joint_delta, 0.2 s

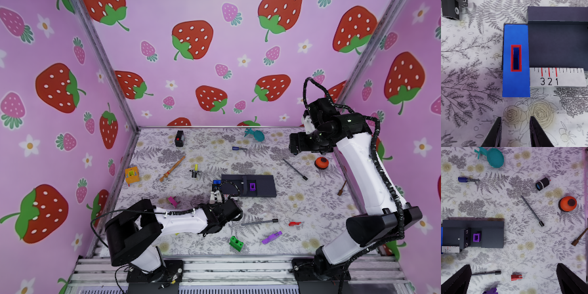R joints 13 93 112 -83 6 11, 349 -245 308, 45 1 -89, 0 -100 -1, 92. L joints -61 90 41 -18 -34 -53, 231 82 49, 64 -1 -77, -2 -100 0, 30. Camera -123 66 883, 64 0 -77, -1 -100 0

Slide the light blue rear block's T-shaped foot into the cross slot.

L528519521473561513473
